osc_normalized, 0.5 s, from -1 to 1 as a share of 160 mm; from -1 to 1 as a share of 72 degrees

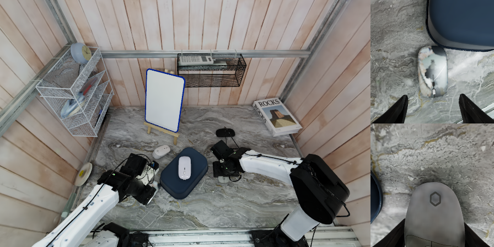R 281 -130 23, 24 -1 -97, 0 -100 1, 62. L 182 225 81, 20 -15 -97, -59 -81 0, 67. Camera -48 62 800, 63 -1 -77, -2 -100 0

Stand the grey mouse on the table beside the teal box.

[-0.009, 0.000, 0.065, -0.002, -0.001, 0.000, -0.86, 0.012, -0.013, -0.047, 0.000, -0.001, 0.012, -0.85]
